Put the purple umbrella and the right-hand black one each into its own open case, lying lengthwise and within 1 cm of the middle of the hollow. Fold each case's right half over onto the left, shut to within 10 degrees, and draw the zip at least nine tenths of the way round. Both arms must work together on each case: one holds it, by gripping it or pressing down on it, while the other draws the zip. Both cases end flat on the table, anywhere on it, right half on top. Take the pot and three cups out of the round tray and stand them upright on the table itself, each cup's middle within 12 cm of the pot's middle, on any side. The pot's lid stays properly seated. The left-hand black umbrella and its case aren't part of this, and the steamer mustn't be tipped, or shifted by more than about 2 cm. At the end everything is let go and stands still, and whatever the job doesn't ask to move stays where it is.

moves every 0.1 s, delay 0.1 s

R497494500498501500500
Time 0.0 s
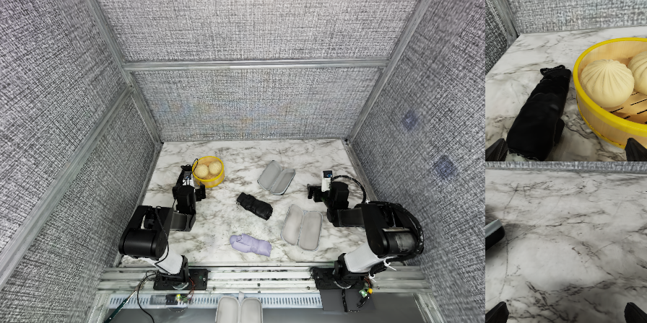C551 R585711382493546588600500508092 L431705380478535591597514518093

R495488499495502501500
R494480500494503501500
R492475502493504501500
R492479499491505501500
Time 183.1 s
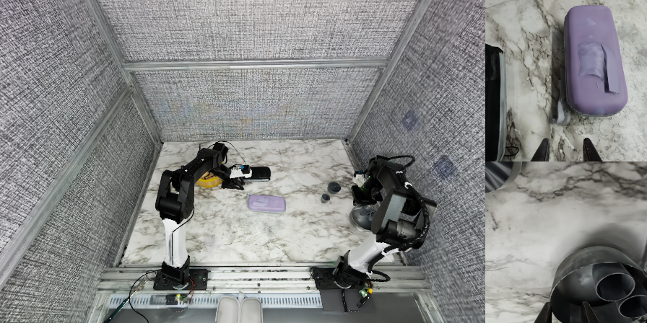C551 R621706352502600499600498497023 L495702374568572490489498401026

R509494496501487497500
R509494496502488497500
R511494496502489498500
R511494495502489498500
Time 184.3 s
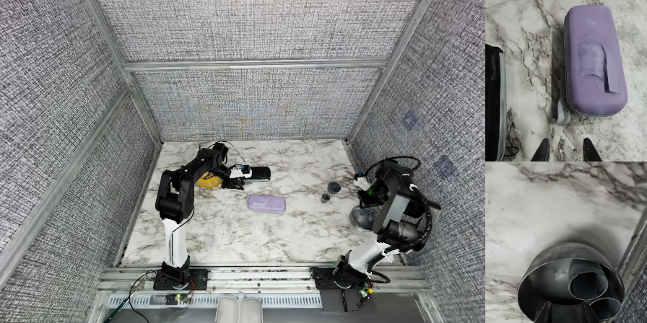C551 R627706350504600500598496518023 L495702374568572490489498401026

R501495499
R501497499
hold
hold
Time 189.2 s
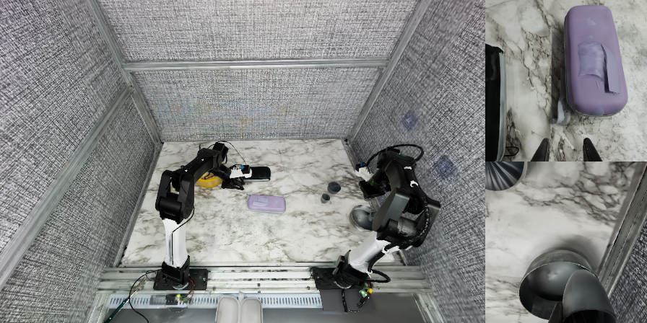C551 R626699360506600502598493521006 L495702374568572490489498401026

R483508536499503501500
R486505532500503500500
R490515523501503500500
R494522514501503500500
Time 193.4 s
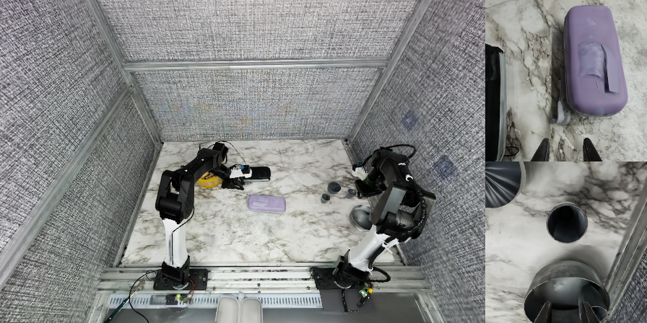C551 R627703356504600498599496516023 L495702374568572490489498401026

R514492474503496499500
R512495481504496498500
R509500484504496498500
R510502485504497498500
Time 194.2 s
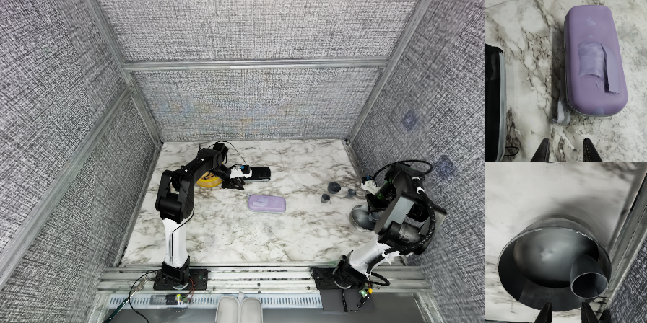C551 R632705343504600497598497517023 L495702374568572490489498401026

R507498493504498498500
R507498493504498498500
R507496495504498498500
R506495498504499498500
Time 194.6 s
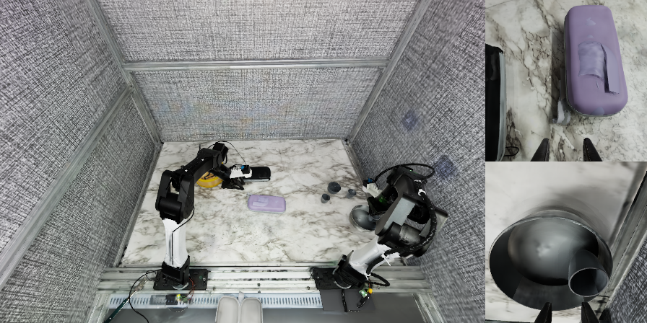C551 R634707341504600497598497518023 L495702374568572490489498401026

R504494500504499498500
R503494500504499498500
R503494500504499498500
R503494500504499498500
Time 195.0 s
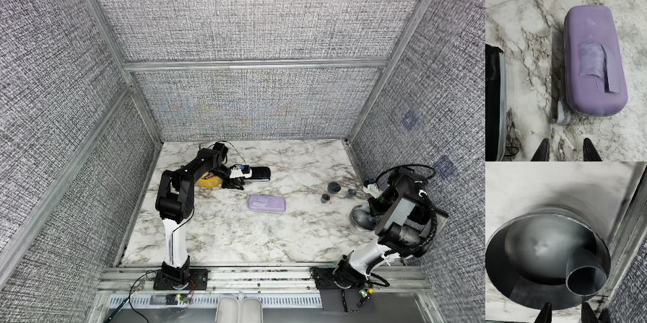C551 R634706341504600498598496518023 L495702374568572490489498401026

R502495500503499499500
R501497501
hold
hold
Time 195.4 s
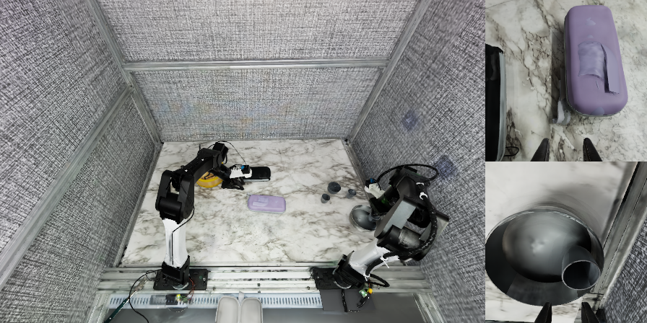C551 R635705341506600500598494519023 L495702374568572490489498401026

hold
hold
hold
R499505501
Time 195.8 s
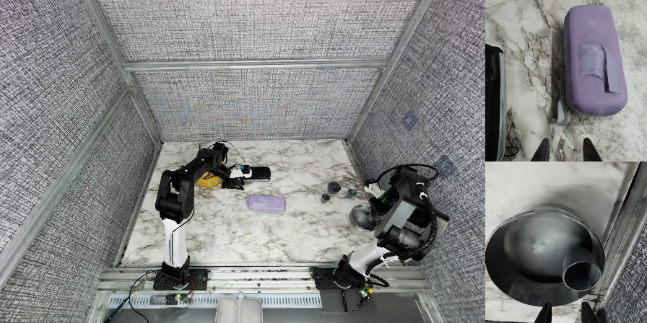C551 R635705341505600501598495519023 L495702374568572490489498401026

R499510502
R498515502
R499518503
R499514503
R500514503
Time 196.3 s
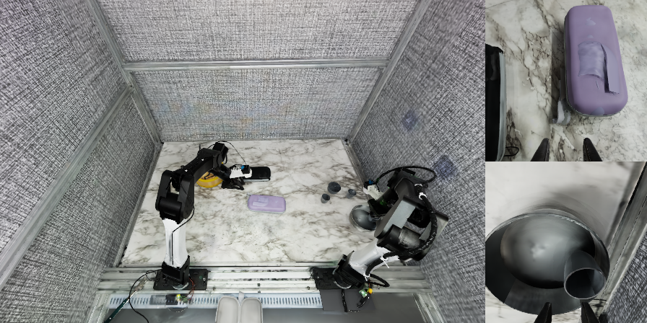C551 R635709341505600501598494519023 L495702374568572490489498401026

R500514503
R500515502
R499515502
R499515502
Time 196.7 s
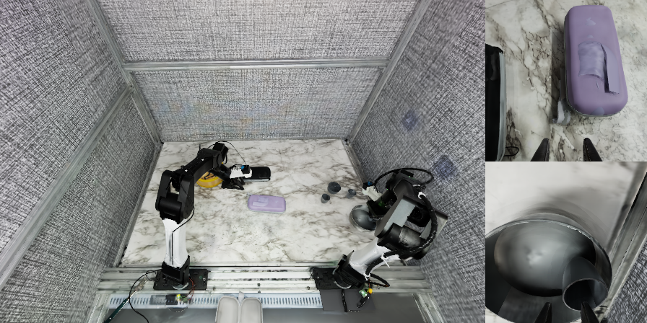C551 R635711341506600502598494519023 L495702374568572490489498401026

R499515502
R499513501
R499510501
R499507501
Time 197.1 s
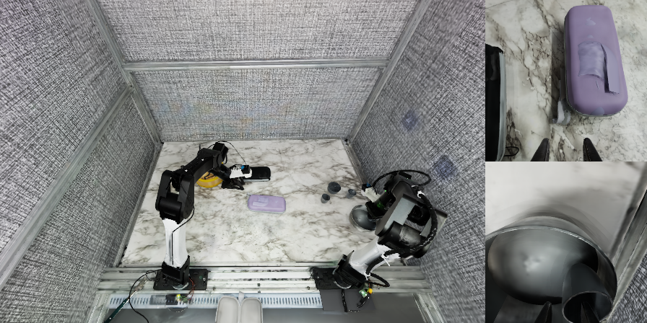C551 R635714341506600502598494519023 L495702374568572490489498401026

R499506501
R498506500
R498505500
R499503499
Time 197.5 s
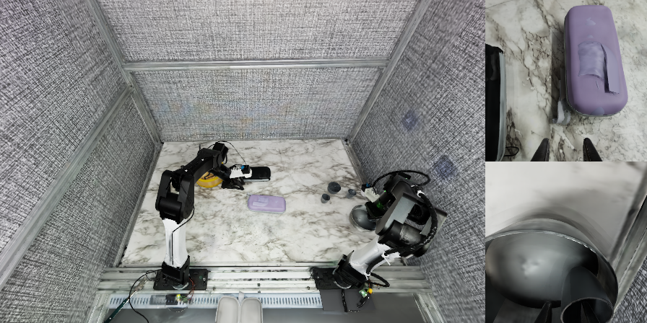C551 R635715341505600501598495519023 L495702374568572490489498401026

hold
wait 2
R499500500500501500495
R499500500500500500495
R499500500500500500490
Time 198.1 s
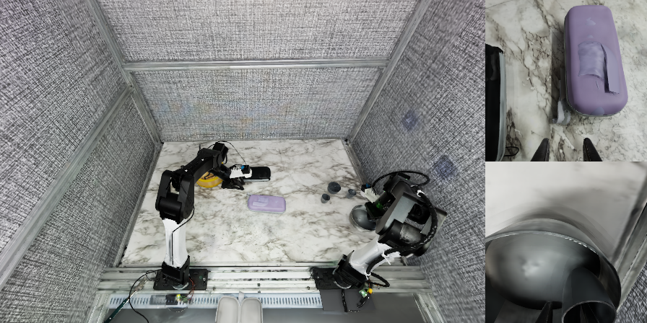C551 R635715341505600501598495518019 L495702374568572490489498401026

R500500501500500499491
R500500501500500499493
R500500501500500500495
R500499500500500500495
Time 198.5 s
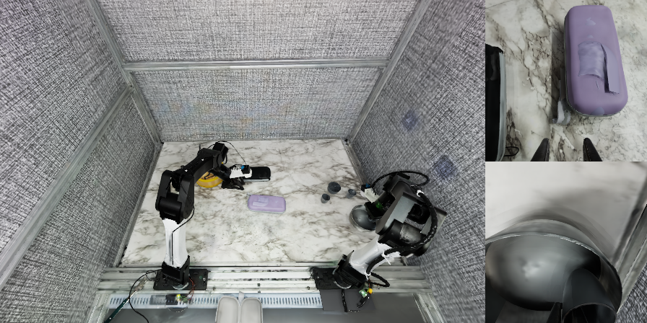C551 R635715341505600501598495518006 L495702374568572490489498401026

R500499499500500500495
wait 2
R500493499500500500505
R499486499
R499480499
R500474501
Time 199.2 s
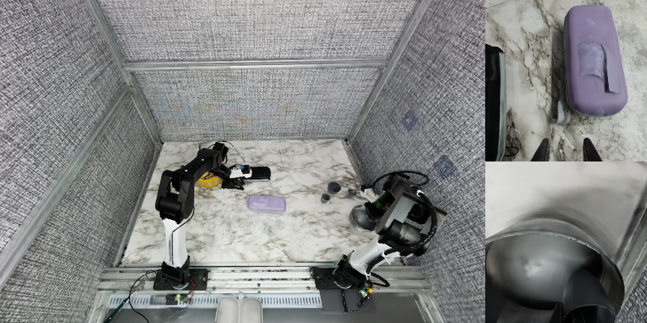C551 R634715340504600499598496518005 L495702374568572490489498401026

R501467503
R501463503502500498500
R494458505
R487456508
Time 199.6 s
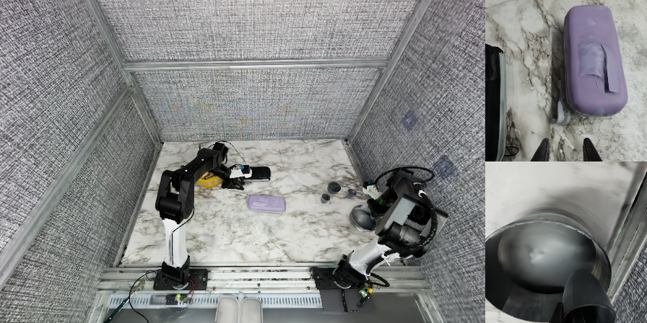C551 R635707342505600500598495518005 L495702374568572490489498401026

R475466513
R467477517
R465487516
R466490519
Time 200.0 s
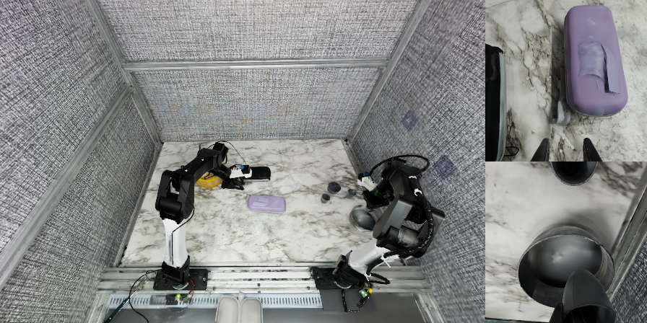C551 R624701348504600500598496522005 L495702374568572490489498401026

R469490522501504498500
R471490523502504498500
R471497523501504498500
R471503523501505499500
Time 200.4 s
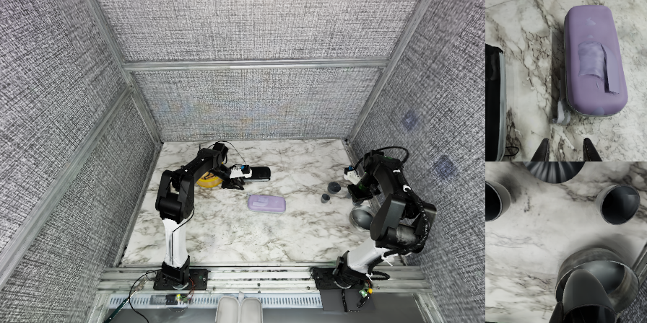C551 R612700354504600501597496522005 L495702374568572490489498401026

R477504520501504499500
R487513517502504498500
R496518514503504498500
R500518511503503498500
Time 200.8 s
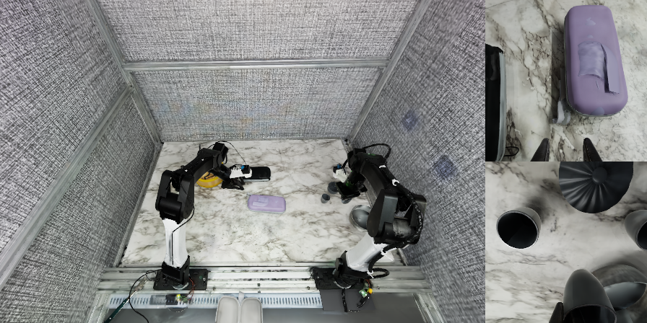C551 R605704358504600499598497520005 L495702374568572490489498401026

R501520507502502498500
R502518507502501498500
R503517507503501498500
R503515506502501498500
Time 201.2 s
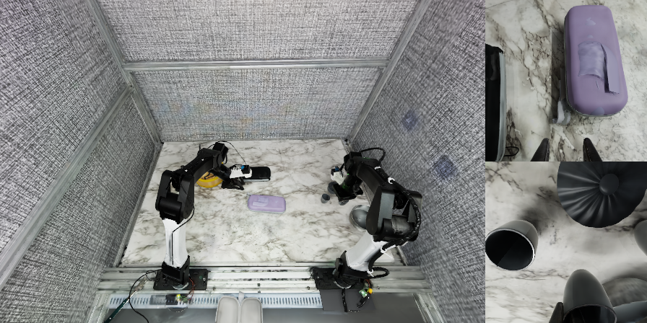C551 R605710359504600499598497519005 L495702374568572490489498401026

R503511506502500498500
R503509506
R502508505
R502509504
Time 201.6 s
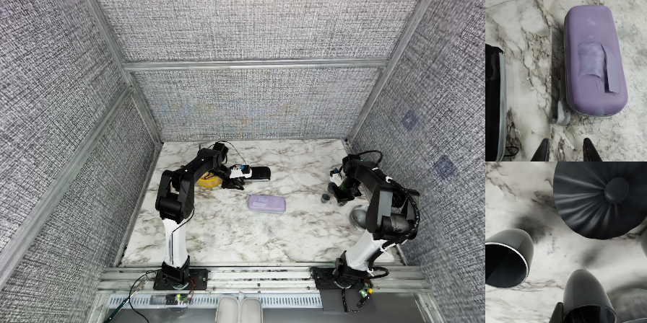C551 R605713359504600500598496518005 L495702374568572490489498401026

R502510503
R502510503
R502507503
R502503504
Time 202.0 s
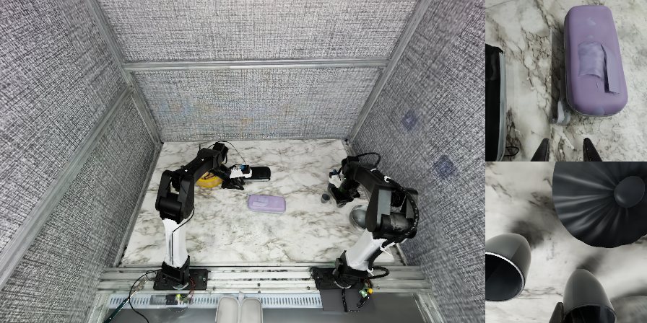C551 R605716359504600500598496518005 L495702374568572490489498401026

R502501504
R502501503
R502501502
R502501502
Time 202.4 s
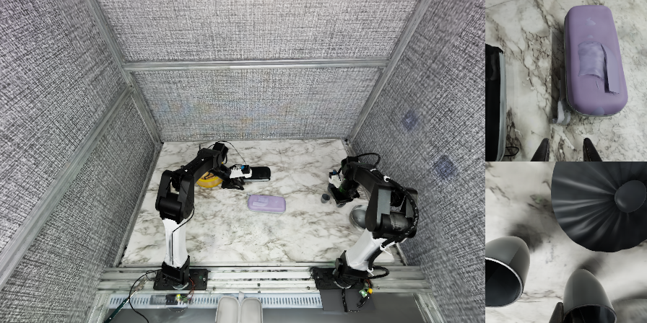C551 R605716360504600501598496518005 L495702374568572490489498401026

R502501502
R502501501
hold
hold
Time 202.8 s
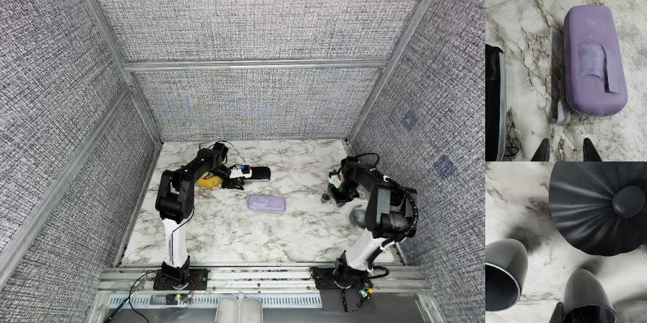C551 R605717360505600501598495519005 L495702374568572490489498401026

hold
hold
hold
R500499500500500500519
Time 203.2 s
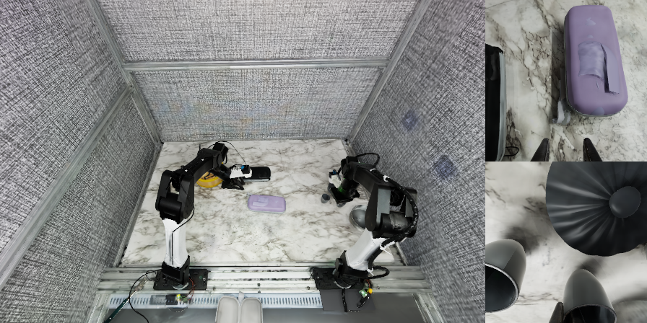C551 R605717360505600501598495519005 L495702374568572490489498401026

R500499500500500500519
R500499500500500500512
hold
hold
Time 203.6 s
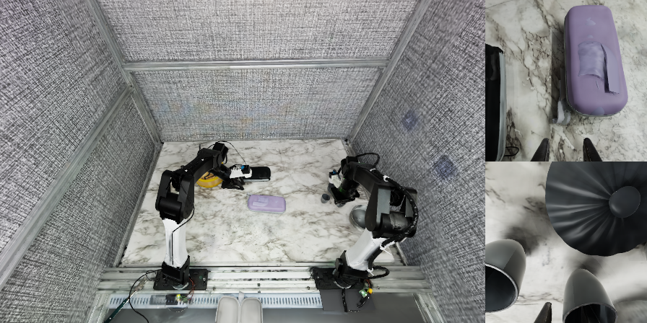C551 R605717360505600500598495519023 L495702374568572490489498401026

hold
R500489500
R500478500
R500465502
R501455506
R501449509
R501447510
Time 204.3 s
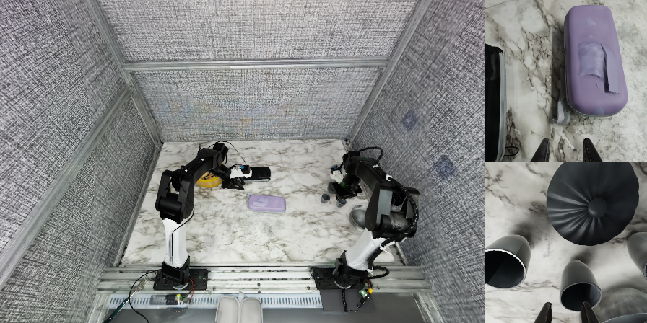C551 R606707363505600502598494519023 L495702374568572490489498401026

R501450509
R501456507497500501500
R500475499495500501500
R498490493494500501500
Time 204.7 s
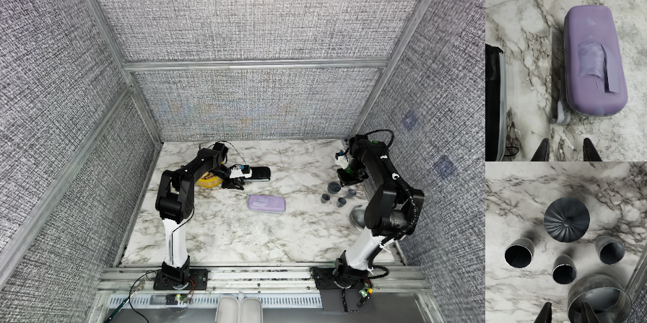C551 R607691370506600506598493518023 L495702374568572490489498401026

R498499489494500501500
R499500493496501501500
R499499497
hold
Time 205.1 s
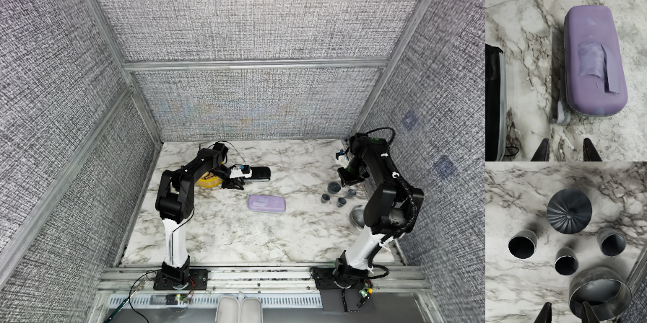C551 R607691367505600501598494519023 L495702374568572490489498401026

hold
R500498501
hold
hold
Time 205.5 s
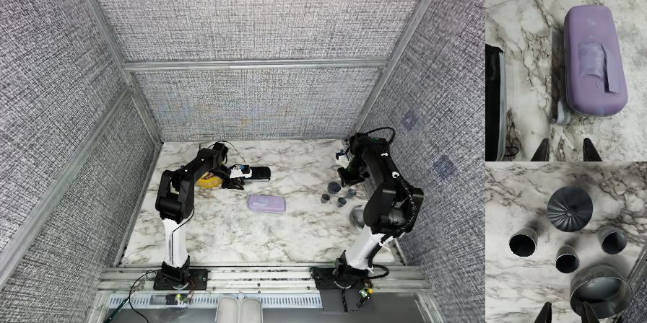C551 R607691367505600501598495518023 L495702374568572490489498401026

hold
hold
hold
hold
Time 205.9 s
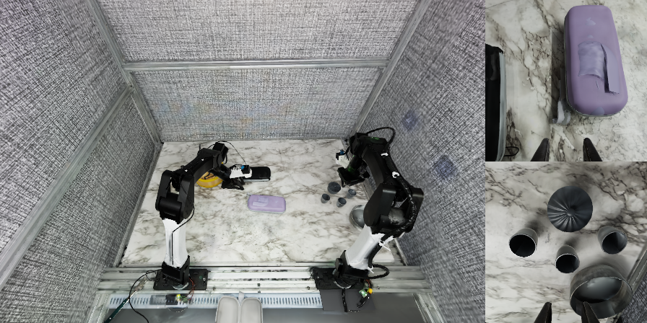C551 R607691367505600500598495518023 L495702374568572490489498401026

hold
hold
hold
hold
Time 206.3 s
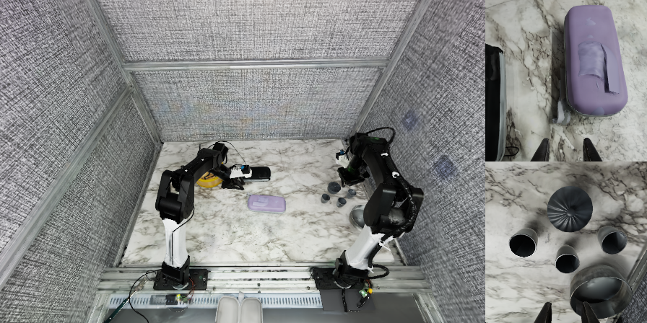C551 R607691367505600501598495518023 L495702374568572490489498401026

hold
hold
hold
hold
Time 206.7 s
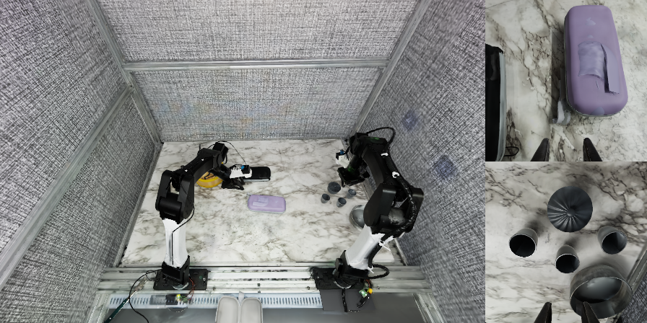C551 R607691367505600501598495518023 L495702374568572490489498401026

done
